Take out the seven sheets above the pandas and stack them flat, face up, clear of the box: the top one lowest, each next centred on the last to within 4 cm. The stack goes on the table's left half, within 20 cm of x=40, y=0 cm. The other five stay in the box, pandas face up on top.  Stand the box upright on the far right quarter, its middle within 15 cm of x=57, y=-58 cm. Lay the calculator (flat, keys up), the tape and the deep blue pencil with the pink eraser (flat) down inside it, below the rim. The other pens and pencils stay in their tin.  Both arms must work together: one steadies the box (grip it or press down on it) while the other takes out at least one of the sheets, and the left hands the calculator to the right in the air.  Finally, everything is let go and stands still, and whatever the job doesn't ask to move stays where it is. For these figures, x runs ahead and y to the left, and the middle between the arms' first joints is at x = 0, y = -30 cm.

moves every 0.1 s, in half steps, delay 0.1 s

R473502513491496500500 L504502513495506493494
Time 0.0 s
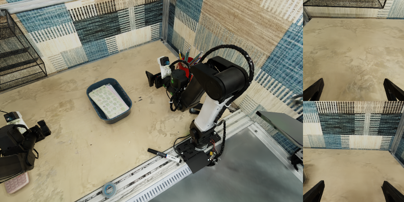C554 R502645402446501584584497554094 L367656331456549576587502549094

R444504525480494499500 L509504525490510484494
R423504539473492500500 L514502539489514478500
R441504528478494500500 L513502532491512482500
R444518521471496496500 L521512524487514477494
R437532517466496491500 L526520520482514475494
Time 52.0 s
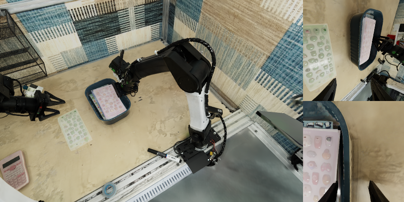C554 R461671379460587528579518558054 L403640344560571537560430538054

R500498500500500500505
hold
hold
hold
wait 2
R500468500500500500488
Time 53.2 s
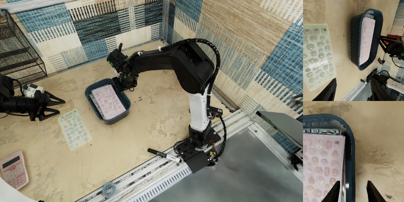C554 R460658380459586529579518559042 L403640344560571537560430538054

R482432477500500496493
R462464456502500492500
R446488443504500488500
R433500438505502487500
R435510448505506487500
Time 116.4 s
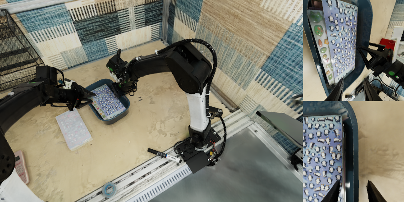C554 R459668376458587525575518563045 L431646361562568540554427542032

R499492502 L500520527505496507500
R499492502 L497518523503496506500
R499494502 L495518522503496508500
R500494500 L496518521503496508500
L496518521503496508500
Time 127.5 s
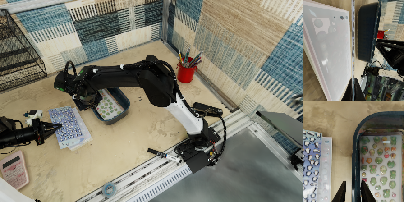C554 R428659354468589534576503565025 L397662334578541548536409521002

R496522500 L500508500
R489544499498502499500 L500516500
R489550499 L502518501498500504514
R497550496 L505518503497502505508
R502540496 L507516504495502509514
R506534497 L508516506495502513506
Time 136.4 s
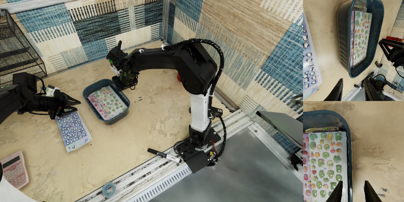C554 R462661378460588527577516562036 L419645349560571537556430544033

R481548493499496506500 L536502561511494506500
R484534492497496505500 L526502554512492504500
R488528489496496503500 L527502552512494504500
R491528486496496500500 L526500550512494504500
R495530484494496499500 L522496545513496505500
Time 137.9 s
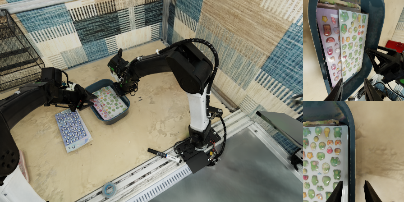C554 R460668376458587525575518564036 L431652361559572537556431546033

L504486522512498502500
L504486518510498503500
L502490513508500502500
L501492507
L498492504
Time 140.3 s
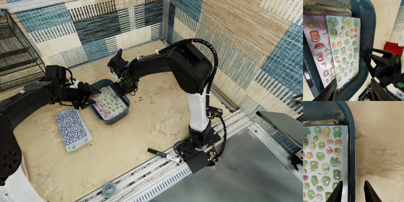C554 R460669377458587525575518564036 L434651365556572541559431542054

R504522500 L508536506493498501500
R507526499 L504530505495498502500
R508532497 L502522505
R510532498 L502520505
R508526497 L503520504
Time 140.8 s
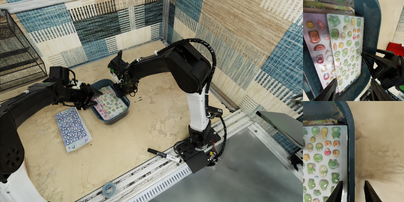C554 R459671377457587525575518564036 L435653365555573540559432543054

R508518497 L503520504
R508514497 L504520502
R510514498 L502514501
R511516497 L500506500
R511516497
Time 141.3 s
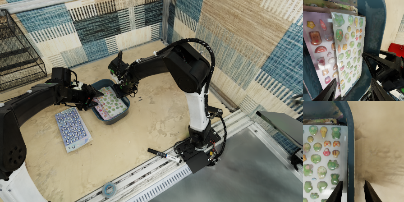C554 R459672377457587525575518564036 L435656365555574539559433544054

R510512498
R504506500
hold
hold
hold
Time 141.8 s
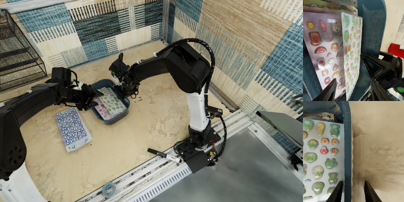C554 R460673376457587525575518564036 L435656365555574539559433544054

hold
L505518503492500507492
L511536508485500517492
L517550511479500523486
L519560507475500527490
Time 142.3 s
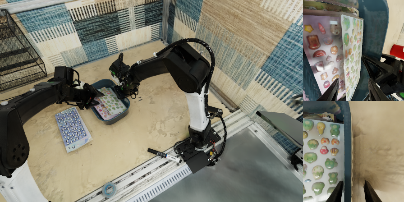C554 R460673376457587525575518564036 L437658368551578537563437546042

R503470499 L507542495480498521495
R503440499 L495522488485496515500
R500436500 L486508484489496508500
R494406503 L488496489493496505500
R493386505503500506500 L490488493495498502500
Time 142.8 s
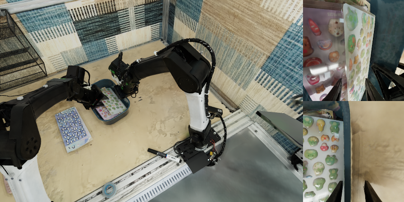C554 R461670376460588523575517564036 L438664368544585531568447550037

R495400504503500506500 L494486495
R499396502 L496476498497498501486
R505398496 L499468497497498501486
R505414496 L498468499497498501492
R504430497 L498476495497498501477
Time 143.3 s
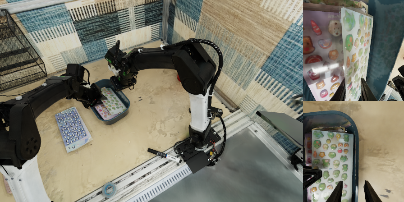C554 R460657377458588524575518564036 L438661369543585531568447551023

R505454494 L497482492497500501477
R505466496 L498484490497500501493
R501466498 L496486487495498502494
R497464501 L490460481494498503494
R496462500503500506500 L483432476494498503495
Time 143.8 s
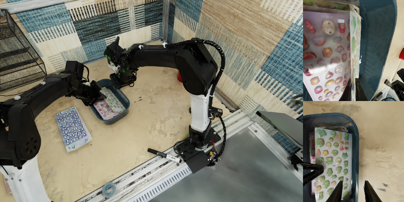C554 R461654376460588523575517564036 L439658370545584532567445550006

R495464502503500506500 L478408473494498503495
R496472503503500506500 L468398461494498503500
R497486501 L464390456
L455388452
R501506498 L443408441504502497497
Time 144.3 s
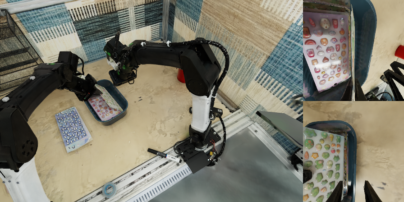C554 R460649376457586525574519564036 L435644367543585530568448552004

R500506500 L437430431507504490497
R500506500 L434450423510506485497
R500506500 L438468420512510477497
R500506500 L444478426518512473497
R500506500 L450480431525514470497
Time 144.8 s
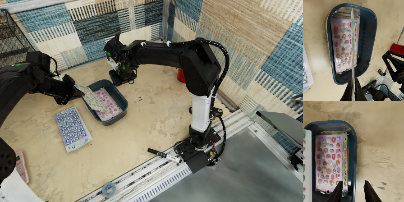C554 R460649376456586525574519564036 L420638355549581534562441551004

R477506484500500496500 L452476437530514468497
R452506466504500493500 L452470441535516468497
R434508454506502489500 L454468442535516468497
R426512448506502488494 L458480442535516468497
R432516453507506486494 L464494439535516467497
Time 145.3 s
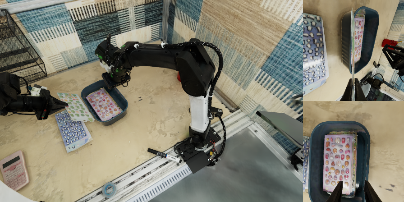C554 R450648369457587525572516568033 L405640344561567542552426542004

R441516462507510486500 L470504437532516465497
R442518463508512484500 L480524447531516467497
R442520461508512484500 L491546461528516467497
R448522462508510484500 L501560467524514467497
R471522474507510486500 L506538476519510472497
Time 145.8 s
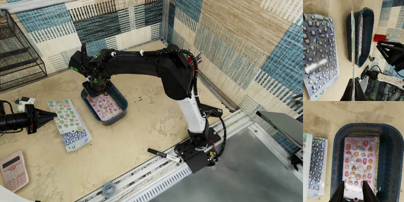C554 R435649360461588529572510568030 L398650336573550546542414527004

R486534484506510488494 L507524483517506480497
R493540492506510489494 L505514487514502487497
R488542494505508491500 L505516487509500487497
R484540492504506493500 L504522488505498487497
R484532492505506496500 L503520490504498488497
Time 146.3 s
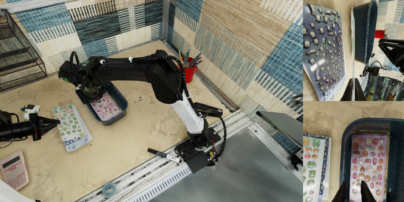C554 R432654356466589530574505567025 L397657335576545546540411521004

R485526494504506497500 L503514490504498488497
R484522496504506500500 L502508492504498488497
R483524498504506500500 L502508492504498488497
R484524496505504498500 L503508490502498488497
R484526496505504498500 L503508490502498488497
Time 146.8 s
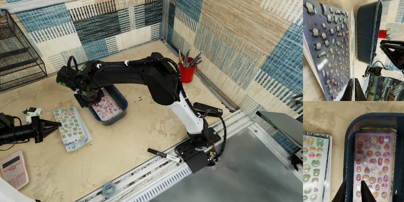C554 R430656355467589531574505567025 L397661335577545546540411521004

R486522497505504498500 L506502489502496488497
R488516501504504500500 L506498489502496488497
R489512503504504500500 L507492490502496488497
R491512504504504500500 L506490492501496489497
R492512503504504500500 L506490492501496489497
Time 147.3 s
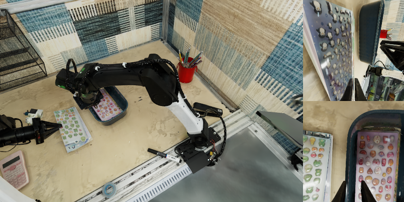C554 R429658354467589531574505567025 L397663334577544546540410520004

R494512503504504500500 L506490492501496489497
R495512502 L504488493500498491497
R496508500 L502488496501498494497
R497504501 L504490497
L503492499
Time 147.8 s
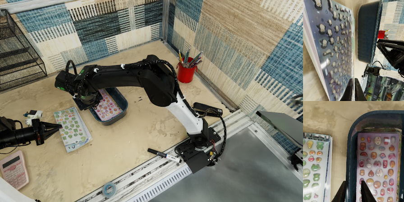C554 R428660354467589533575503566025 L397662334578541548536409520004

L504494497
L504496497
hold
hold
hold
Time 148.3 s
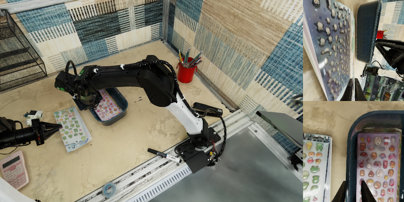C554 R428660355467588533576503565025 L397662333578540548535409521004

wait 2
R487500495498502499500 L496502498
R472500490498504499500 L491508495
R478530491 L495512497498500504514
R498560487498502495500 L497514501495500504506
R514562491500502491500 L501514503495500506500
R514556498499502493500 L502516505494500508506
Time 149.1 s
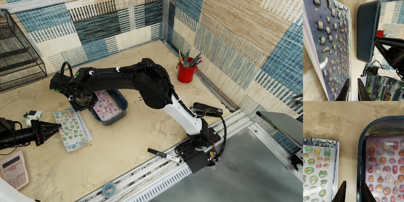C554 R423662354466588533576505565025 L397662333578540548535408520011

R507542499 L502518505492500511509
R508538497 L504518509492500516515
R508540497 L506520510491502518510
R510536498 L503518508493502514505
R510530498 L496518507494500512500
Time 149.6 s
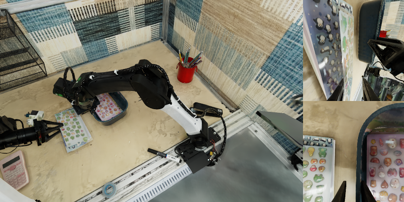C554 R423667354466588534577505564025 L399663333576545547538411523028

R513524498 L483518498495500509500
R513522498 L477516492495500509500
R515522497499500493500 L472514488496500507500
R515520497 L470514489496500507500
R513518498 L470516489496502507500
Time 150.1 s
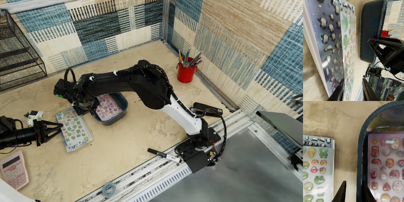C554 R424668354466588534577505564025 L397663332576546547539411524028

R508512497 L473518491495502506500
R504506500 L477524488493502505500
R503504499 L478526486492502503500
L483528489492502503500
L486526493492504503500
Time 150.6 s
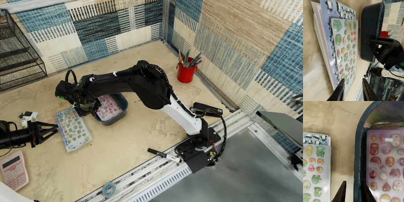C554 R425670353468589534577503564025 L393662330575546548540411523028

L490526497494504503500
L492526498494502503500
L492526498492502503500
L492526498492502503500
L492522498492502503500
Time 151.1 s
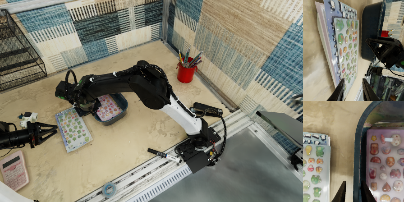C554 R425670354468589534577503564025 L393663330575547546541412523028

L494514499
L496504498
hold
hold
hold
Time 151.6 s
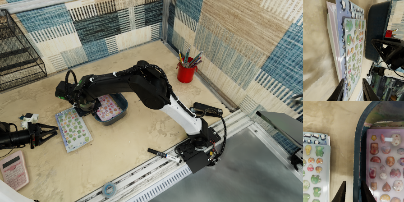C554 R425670353469589534577503564025 L392665330575549545542413525028

hold
R500498500500500500540
R500498500499500502540
R500498500499500502540
R500498500499500502527
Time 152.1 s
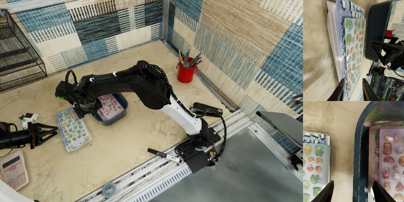C554 R425671353469589533577502564073 L392665330575549545542413525028

R497496501501500503517
R497494501
R497494501
R497494501
R497494501
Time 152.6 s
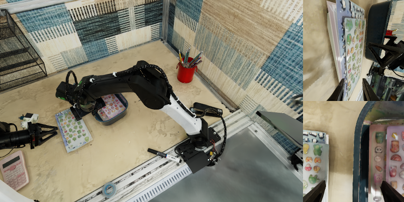C554 R425671353469589533577502564090 L392665330575549545542413525028

R497464501501500503487
R497434501501500503487
R497434501499500502492
R493410501500500504483 L511460510496496507500
R498398499500500504483 L519418519490494515500
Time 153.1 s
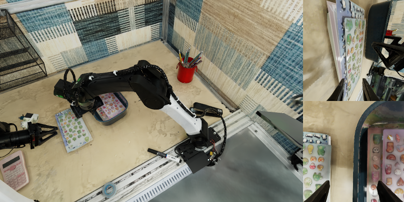C554 R425666354469589534577502564069 L392665330575549545542413526028

R523402512498500504479 L528396528489494521500
R547412527497500505487 L535386536490494524500
R566424537495500504494 L534404534486492522500
R576444549495500506488 L541442535482490518500
R576462553494498508488 L548464538480488517500
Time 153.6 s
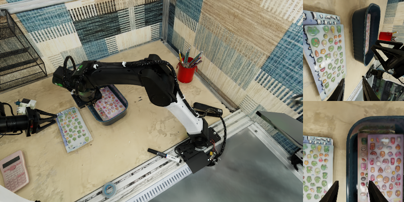C554 R432653358468589533578505562044 L398646336567560543552420531028

R573478549492494511493 L554474548482488518500
R543480534494492512500 L533476544491490518500
R534476534495492518500 L530476551497488519506
R536472539496492521500 L534482556501488519506
R551474540494490520500 L545486564501488519500
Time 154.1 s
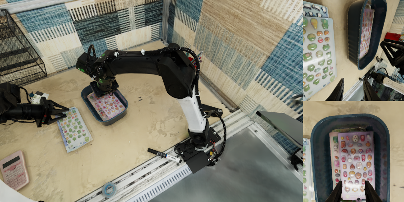C554 R447654366467590529579509561037 L409646342563569535555428542033

R536470535498492517500 L538482558505492516500
R527488534500492518500 L535486563509490514500
R524512528501490516500 L536496569509490509500
R526530523498488512500 L546506571508492506500
R514514521500490513500 L538506561508494506500
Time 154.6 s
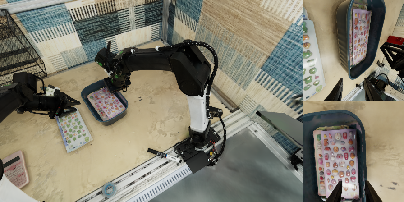C554 R458659372464590525579514560037 L420646351560572535558431543033

R494506520503492515500 L529506553509492505500
R481504510505492516500 L519502550511492506500
R478510502504492513500 L520504549511492506500
R481512501503492511500 L523506546511496506500
R480510503503494511500 L519502541511496506500
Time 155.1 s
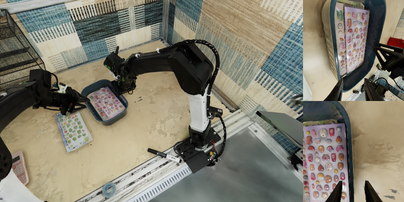C554 R460665375462589526578516560037 L426650356559573534558432545033

R482510504503494508500 L514498539511496506500
R485512503501494507500 L512494538511494506500
R486514502502494505500 L513494536512496504500
R489520499500494504500 L514494534512496504500
R489524499499494502500 L512496533512496504500
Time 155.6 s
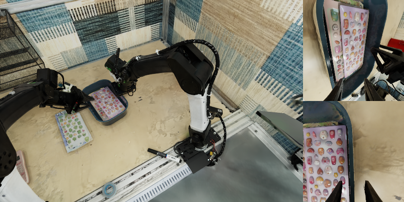C554 R459667375459587527578517560037 L428652358559573535558432545033

R489518499499494502500 L508494531512496504500
R488510501499494502500 L506492528511496506500
R489504499499494502500 L504490527511498506500
R489504499499494502500 L503490524511498506500
R491504500499494502500 L503488524512498504500
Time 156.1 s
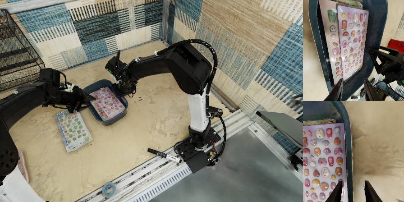C554 R459668375460587527578517560037 L429652360558573535558432545033

R489504499499494502500 L502490522510498503500
R492502498 L501490519510498503500
R493498501 L500492513505498503500
R495496502 L500494509
R495496502 L500496504
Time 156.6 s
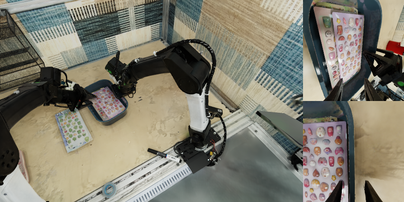C554 R458670375459587526576518562037 L429651362557573538559431543033

R496496503
R496496503
R498496504
R496496503
R498496504
R499496502
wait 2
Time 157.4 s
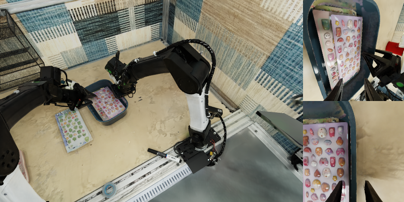C554 R458669375458587525576518563037 L429651362556573539559431543033

L508512502499500502512
L514522507495500504512
L514522507495500504506
R501506503 L512526511495498504509
R501512503 L508522511497496505509
